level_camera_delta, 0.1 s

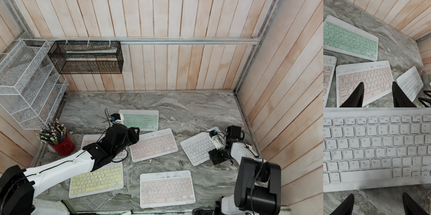R 282 875 402, -7 95 31, 92 -6 39, 71. L -126 733 453, 33 53 78, 84 -55 1, 43. Camera 908, 0 78 63, 100 0 0

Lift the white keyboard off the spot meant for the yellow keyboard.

R490501489494493505499 L568520478474498487499
